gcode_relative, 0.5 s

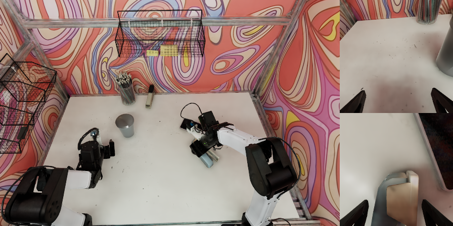R 361 -154 29, 25 21 -94, 65 -76 0, 77. L 373 317 59, 88 17 -44, 14 -98 -10, 92. Camera -103 -13 864, 63 0 -78, -1 -100 -1

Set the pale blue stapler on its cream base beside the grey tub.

T1 G91 G1 X-0.6 Y1.0 Z0.0 A0.0 B0.0 C0.0 S10.4
T2 G91 G1 X-15.3 Y-28.7 Z8.0 A-6.0 B3.6 C-7.1 S67.7
